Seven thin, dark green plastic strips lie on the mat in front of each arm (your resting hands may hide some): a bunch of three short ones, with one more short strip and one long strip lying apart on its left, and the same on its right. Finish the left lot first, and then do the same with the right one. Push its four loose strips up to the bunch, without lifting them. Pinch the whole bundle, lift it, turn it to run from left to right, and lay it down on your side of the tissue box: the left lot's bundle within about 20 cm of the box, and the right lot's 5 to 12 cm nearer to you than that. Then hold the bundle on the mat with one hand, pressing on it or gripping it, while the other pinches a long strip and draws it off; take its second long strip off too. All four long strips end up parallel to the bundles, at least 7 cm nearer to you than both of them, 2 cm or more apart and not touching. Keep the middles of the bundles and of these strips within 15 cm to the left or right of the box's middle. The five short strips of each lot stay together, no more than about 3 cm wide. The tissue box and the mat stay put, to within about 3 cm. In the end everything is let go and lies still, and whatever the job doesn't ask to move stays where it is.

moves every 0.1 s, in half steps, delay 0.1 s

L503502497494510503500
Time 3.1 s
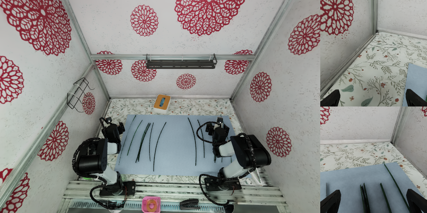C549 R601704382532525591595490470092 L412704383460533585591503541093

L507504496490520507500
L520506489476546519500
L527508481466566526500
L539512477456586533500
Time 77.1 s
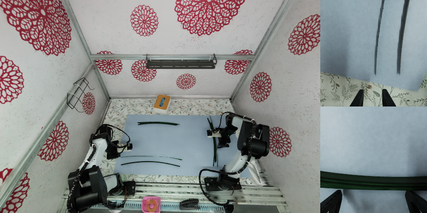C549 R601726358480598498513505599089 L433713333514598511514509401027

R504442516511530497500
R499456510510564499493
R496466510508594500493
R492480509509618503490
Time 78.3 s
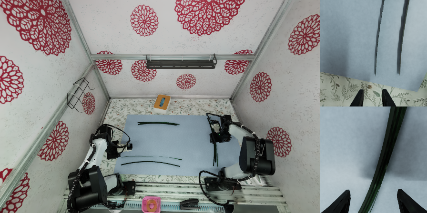C549 R596722356497599517600503503064 L433713333514598511514509401027

R517524534518540493500
R514522534518522493500
R513520532515514493500
R513506532515508493500
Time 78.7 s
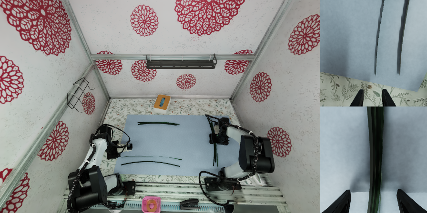C549 R596727357500598518599502489064 L433713333514598511514509401027

R512498531515506493500
R510496527513504493500
R510498524511504494500
R509498523511504494500
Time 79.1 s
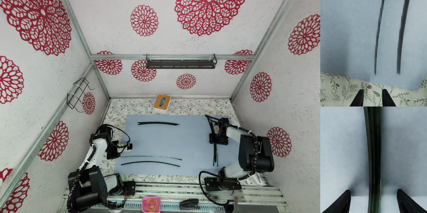C549 R597727358500598520599502488064 L433713333514598511514509401027

R509498523511504494500
R507498518508504494500
R506498511507502496500
R503498508504502496500
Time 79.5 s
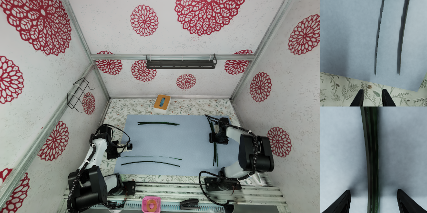C549 R597727360502597523599501487064 L433713333514598511514509401027

R503498506
R501496504
hold
hold
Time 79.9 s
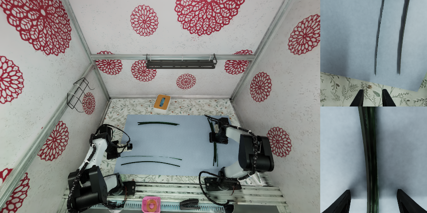C549 R598727361504597524599500486064 L433713333514598511514509401027

hold
hold
R497498500500498500475
R496498501500498500475
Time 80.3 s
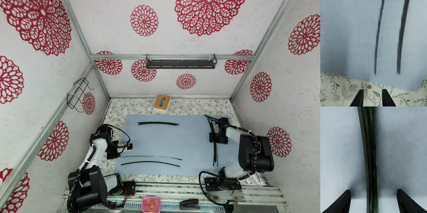C549 R598727360504597524599500486058 L433713333514598511514509401027

R496498501500498500460
R497498500500500500469
R500498500500500500483
hold
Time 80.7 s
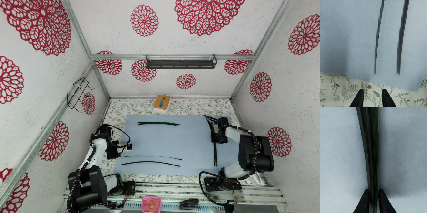C549 R597727361504597524599500487012 L433713333514598511514509401027

hold
hold
R500474500
R500452500
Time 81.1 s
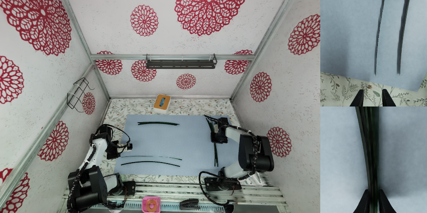C549 R597727360504597524599500487012 L433713333514598511514509401027

R483438503501490501500
R466432506503480500500
R424450506501454501500
R390468504499434501500
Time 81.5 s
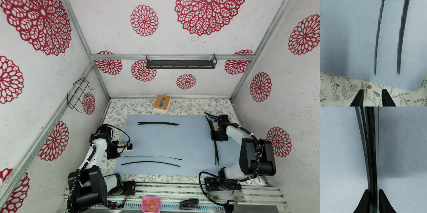C549 R593718362502597525600499495011 L433713333514598511514509401027

R367482510499416501500
R356488518499410501500
R352492528500406503500
R349496531499404504500
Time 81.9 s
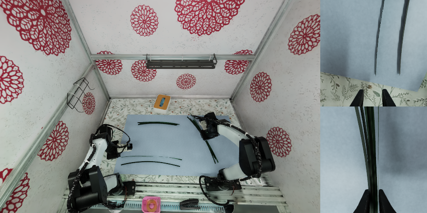C549 R573717363494597523594498533011 L433713333514598511514509401027

R350496535499402504500
R349494539499402504500
R349494542499400504500
R349496539499398504500
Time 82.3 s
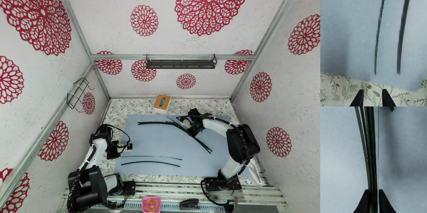C549 R549717370484597517568498574011 L433713333514598511514509401027

R355502539496400504500
R360510537494402503500
R396524524494420503500
R428536508493438501500
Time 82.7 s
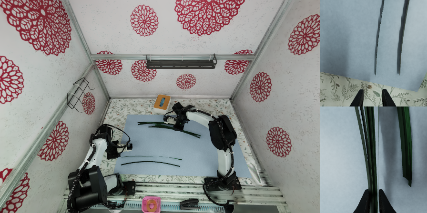C549 R525717381477597509526497596011 L433713333514598511514509401027

R467544490490460501500
R486546489492476503500
R491540489494486503500
R491534492496490504500
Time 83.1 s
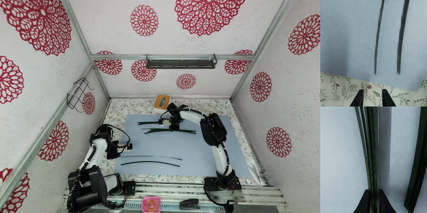C549 R519723381478597503508499600011 L433713333514598511514509401027

R491528492496492504500
R493524490493494504500
R494520489493494504500
R494518489493494504500
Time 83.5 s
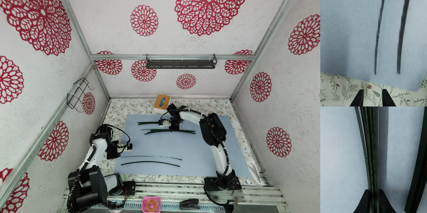C549 R519725382477597503506498600011 L433713333514598511514509401027

R494516489493496504500
R494516489493496504500
R497516489494496503500
R497510492
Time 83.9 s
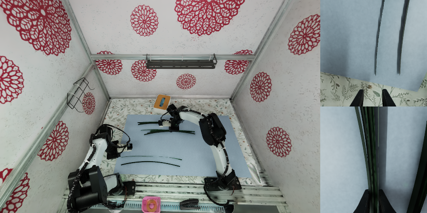C549 R518726381476597501505500600011 L433713333514598511514509401027

R499504496
hold
hold
hold
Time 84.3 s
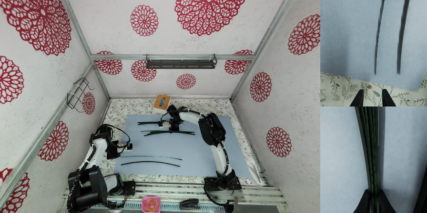C549 R518727380475597500504501600011 L433713333514598511514509401027

R499498501500500500506
R499498501500500500506
hold
hold
